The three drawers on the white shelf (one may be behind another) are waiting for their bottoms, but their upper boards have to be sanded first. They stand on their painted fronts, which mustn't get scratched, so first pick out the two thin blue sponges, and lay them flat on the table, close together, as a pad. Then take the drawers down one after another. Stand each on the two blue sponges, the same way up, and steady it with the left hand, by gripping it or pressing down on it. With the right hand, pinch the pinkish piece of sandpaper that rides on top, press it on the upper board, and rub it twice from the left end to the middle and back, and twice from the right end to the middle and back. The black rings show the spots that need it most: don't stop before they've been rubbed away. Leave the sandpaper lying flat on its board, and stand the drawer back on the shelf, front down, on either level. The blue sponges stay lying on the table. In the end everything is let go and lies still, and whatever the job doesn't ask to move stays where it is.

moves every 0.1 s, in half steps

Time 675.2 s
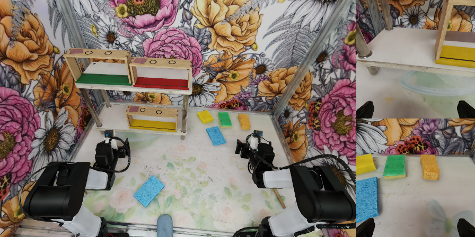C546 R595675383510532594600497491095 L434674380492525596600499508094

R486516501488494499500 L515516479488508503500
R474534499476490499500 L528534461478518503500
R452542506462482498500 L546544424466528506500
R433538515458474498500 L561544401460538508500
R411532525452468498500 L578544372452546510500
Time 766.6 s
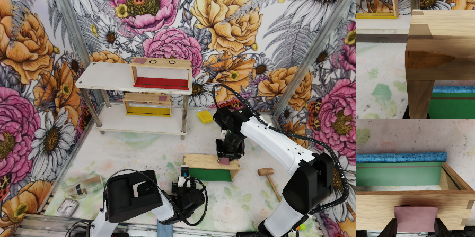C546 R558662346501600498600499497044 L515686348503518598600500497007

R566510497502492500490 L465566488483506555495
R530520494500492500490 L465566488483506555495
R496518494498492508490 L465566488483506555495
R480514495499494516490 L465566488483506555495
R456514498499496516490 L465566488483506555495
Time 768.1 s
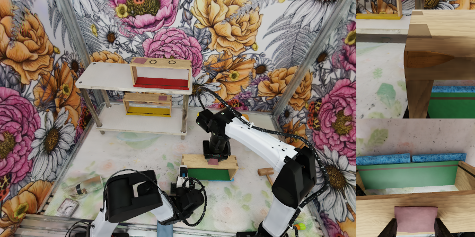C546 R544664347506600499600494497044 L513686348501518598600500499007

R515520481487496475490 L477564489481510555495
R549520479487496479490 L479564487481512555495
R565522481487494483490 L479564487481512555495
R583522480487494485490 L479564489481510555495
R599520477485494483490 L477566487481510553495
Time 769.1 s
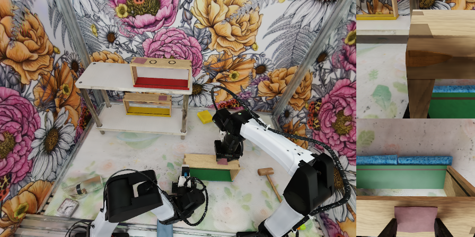C546 R556664347499600499600501499044 L515686348503518598600501497007

R619514472487496479490 L463568486483506553495
R557512479490496499490 L463568486483506553495
R493510488493496516490 L463568486483506551495
R455510488495498514490 L463568486483506553495
R435512489495498510490 L463568486483506553495
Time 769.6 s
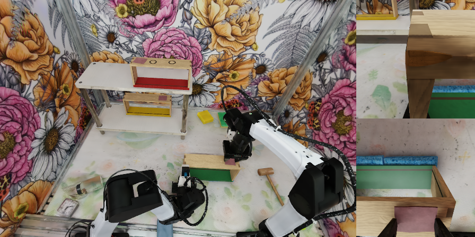C546 R563664347498600499600502498044 L515686348503518598600501497007

R419512490495500510490 L463568486483506553495
R403512491493498512490 L465568486483506553495
R394512493493500516490 L465566486483506553495
R388514496493500518490 L469566488483506555495
R376516496495498522490 L471564487481506555495
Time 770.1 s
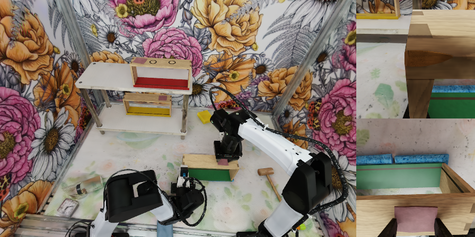C546 R553664346503600499600497498044 L514686348502518598600500498007

R380518496495498520490 L473564487481508555495
R386518498495498516490 L473564487481508555495
R384518500495496512490 L473564487481508555495
R450518493492494492490 L475564487481510555495
R519518481487496473490 L475564487481510555495
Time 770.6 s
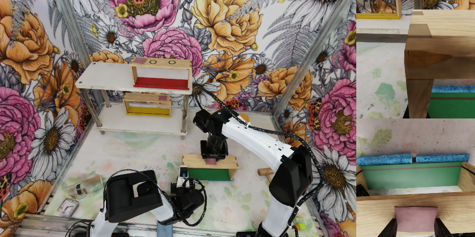C546 R542664347506600499600494498044 L514686348501518598600500499007

R551520479487496479490 L477564489481510555495
R567520481487494483490 L477564489481510555495
R585520478487494483490 L475564487481510555495
R601520477485494481490 L475566487481510555495
R617518476485494475490 L475566487481510553495
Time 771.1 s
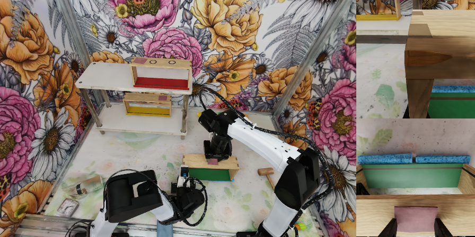C546 R545664347500600500600500500044 L514686348501518598600501498007

R627516474485494471490 L473568487481508551495
R631516473486496471490 L469568488481508551495
R639516475486496469490 L465568486483506551495
R629514473487498473490 L465568486483506553495
R619512474489498479490 L465568486483506553495
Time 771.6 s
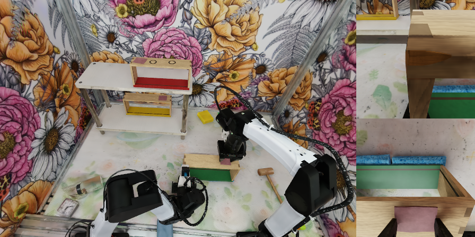C546 R558664347500600499600500499044 L515686348503518598600501497007

R573502480495496488490 L465568486483506553495
R527490489502496498490 L465568486483506551495
R503490490 L465568486483506553495
R502490492 L465568486483506553495
R502490492 L465568486483506553495
R502490492 L465568486483506553495
R504490492 L465568486483506553495
R502490492 L465568486483506553495
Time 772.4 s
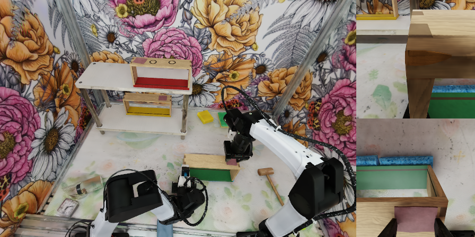C546 R565664347501600499600499498044 L515686348503518598600501497007

R502490492 L465568486483506553495
R502492492 L463568486483506553495
R504496496 L465568486483506553495
L465568486483506553495
L465568486483506553495
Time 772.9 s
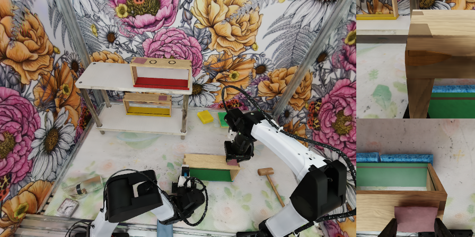C546 R565663346500600500600500500044 L515686348503518598600501497007

L465568486483506553495
L465568486483506553495
R500502500498502498520 L465568486483506553495
R500502500498502500520 L465568486483506553495
R500502500500502500514 L465568486483506553495
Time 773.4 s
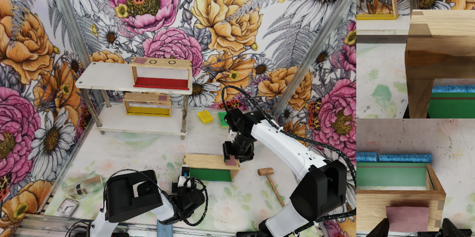C546 R565663346501600499600499500062 L515686348503518598600501497007

L465568486483506553495
L465568486483506553495
L465568486483506553495
R502482494496500498500 L474532495492500530495
R505464486492498496500 L484496503499492510495
R516440491494496498500 L488478505504488498495
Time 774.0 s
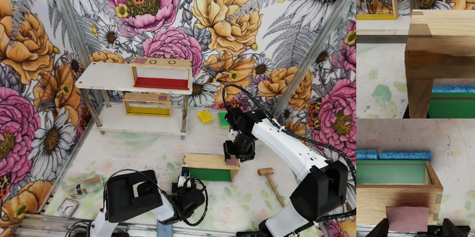C546 R565659345501600499600499500062 L515686348503518598600501497007

R524430499496492500500 L492458508507486488495
R566454501496488500500 L490460508507486490495
R606478501496486500500 L490462508508488492495
R628496498494488498500 L492462506508488492495
R626498492496488500500 L492462506508488492495
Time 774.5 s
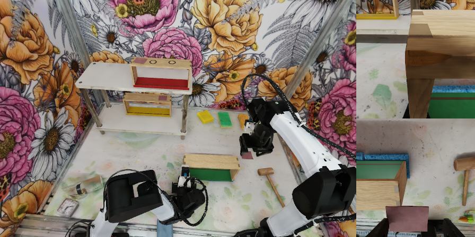C546 R580652347501600499600499500062 L515686348502518598600501497007

R608498491498488500500 L494434506507488488495
R594500489498488500500 L494408508509488484494
R572500492498490502500 L493374510509492480494
R558500493498492502500 L495348514511494473495
R538500494498494502500 L466348536512500467495
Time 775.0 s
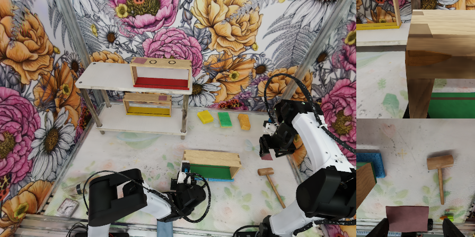C546 R600652346501600499600499499062 L514675349502518598600504497007

R524500497 L437364555514506463494
R510500499 L401400571514508469494
R504500500 L388424574515512473494
L393428571519516475495
L399418571523522471494
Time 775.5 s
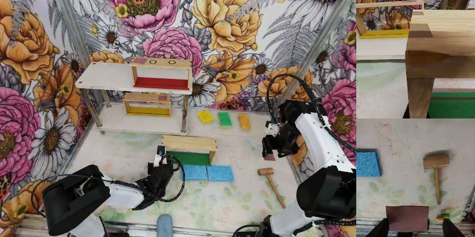C546 R602652346501600499600499501062 L487670362501522597600505498007

L404406573527522471494
L406398573531524470494
L406394573533522472494
L405396571535520476494
L415396562535518480494
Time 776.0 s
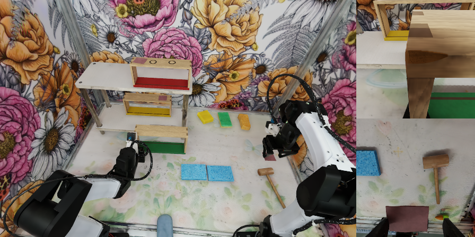C546 R603652346501600498600499502062 L457670375501526597600502499007

L425396558537516484494
L447396553537514486494
L461398552535512488495
L478410543532510492495
L488426535528508495494
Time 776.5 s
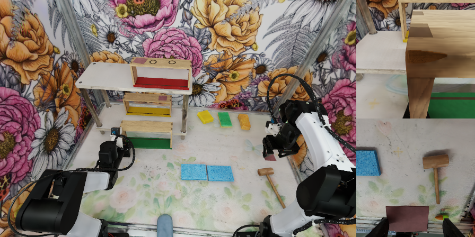C546 R603652346501600498600499502062 L442670380502527596600500498007

L499428528528508495494
L505424526528506493494
L505414526532506490494
L505410526534504490495
L503408526534502490494
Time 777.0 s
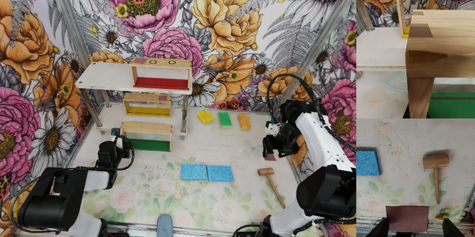C546 R603652346501600498600499502062 L442673380503530595600502496007

L503408526534502490494
L503412524532502490494
L501424518530500490494
L501438510524500493494
L500454504518500495494
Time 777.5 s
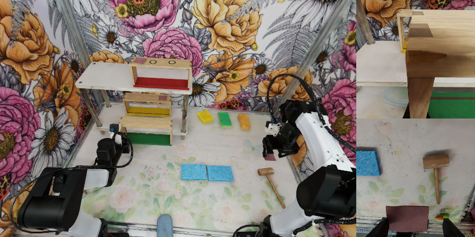C546 R603652346501600498600499502062 L443665383505520598600498495007

L500466502512500497494
L500480502508500500495
L500492502
hold
L500506500
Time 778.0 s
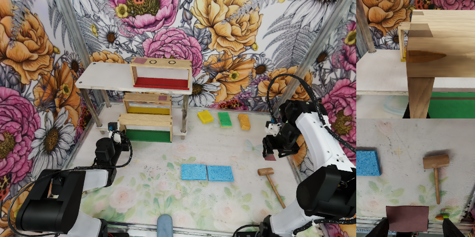C546 R603652346501600498600499502062 L443661384506515599600498495007

L500506500
L498506500
L498506500
L500506500
L500506500
L500506500
L498506500
L498506500
L500506500
L500506500
L501508522
L502510542496500502495
L504514578494500502494
L505516600492500502494
L508518614490500503495
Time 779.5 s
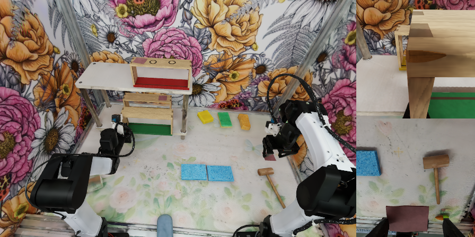C546 R603652346501600498600499502062 L443661398506515599600499495007

L508524616490500503494
L509532592490500503494
L508538570492500500495
L506550534492500500494
L503554514494500500494
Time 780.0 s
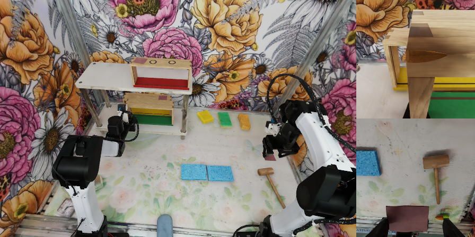C546 R603652346501600498600499502062 L444665415506517598600499495007

L504554500492500500494
L504546496494500502494
L504534494494500502494
L504528492494500502495
L503524490494500502540
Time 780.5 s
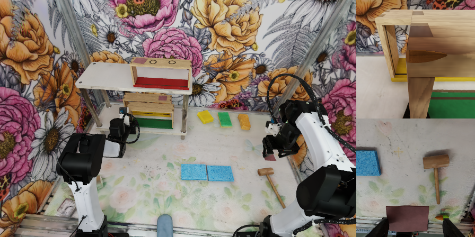C546 R603652346501600498600499502062 L444670415506520598600500494013

L503522490496500502540
L503526490494500500527
L503538488488500501500
L503546488484500501500
L503550488484500503500
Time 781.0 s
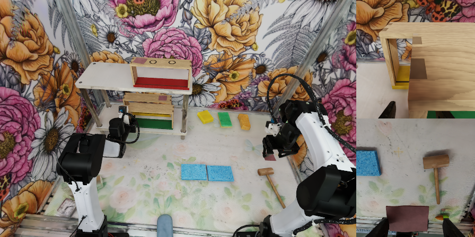C546 R603652346501600498600499502062 L444667416506515599600500494045

L503548488484500503500
L501540490488500501500
L500526492492500498500
L500516496
L500512498
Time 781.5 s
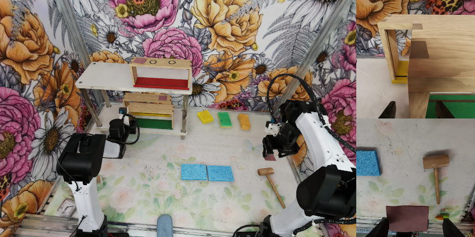C546 R603652346501600498600499502062 L444670415506518598600499495045

L502512498
L502512498
L500512498
L500512498
L500512498
L502512498
L500510498
L500508498
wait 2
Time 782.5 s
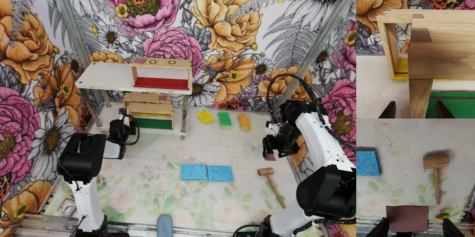C546 R603652346501600498600499502062 L444671414506519598600499495045

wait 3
L499492478
L500488456502500502500
L496484414500498502500
L494456390506498502500
L496436378500496502505
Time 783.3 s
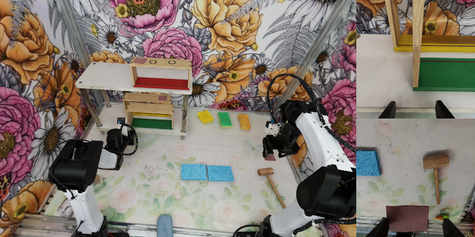C546 R603652346501600498600499502062 L443677401505527596600498495045

L500416386498496502505
L512374429
L520358461496496504500
L525352485494496504500
L526346495492494504500
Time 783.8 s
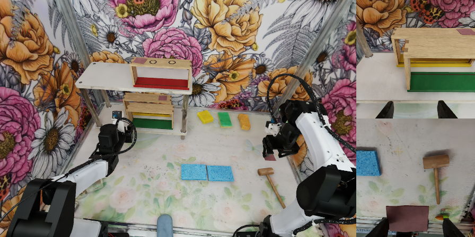C546 R603652346501600498600499502062 L448649388505524597600500495050

L524344493492494502500
L523344489492494502500
L521342485492494502500
L521338481494494502500
L519348481498494502500
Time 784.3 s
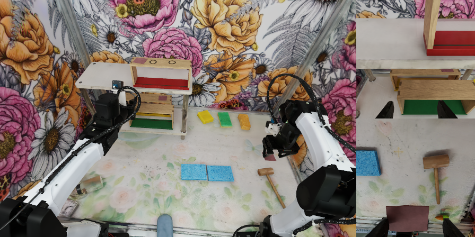C546 R603652346501600498600499502062 L455618389505523597600500495050

L517366483
L514404491496496502500
L512426493496496502500
L506446492498498500500
L504452492502498500500
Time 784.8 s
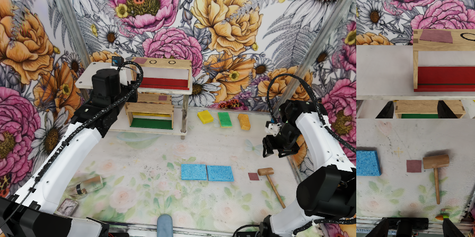C546 R603652346501600498600499502062 L459596389505521598600500495050

L499462490
L497472490
L497476490
L496474492
L496472492506498498500
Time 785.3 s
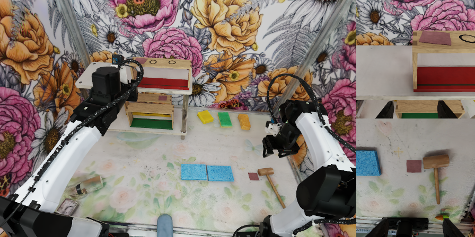C546 R603652346501600498600499502062 L460594389504522598600501495050

L496472492506498498500
L498474492506498498500
L498480494
L500488496
L498494496
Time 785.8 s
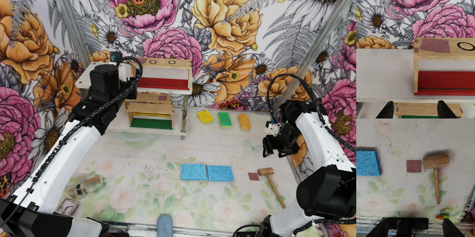C546 R603652346501600498600499502062 L459591389504520598600500496050

L498496496
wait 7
R500506504502490500494 L498508500506502500500
R500510506502478498494 L496518504510504497500
R500520508504462498500 L490556508512506497500
R498530506502448498500 L485582515514506497500
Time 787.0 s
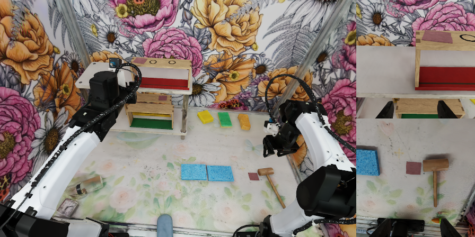C546 R603653347501600499599499511057 L458598388504518598600499496050

R498544504502432498500 L477610519514506499500
R498546506504420498500 L475616521516506499500
R496552506506406498500 L473614519520508499500
R494554508508398498500 L473610517522508501500
R494558506508392498500 L473606515522508501500
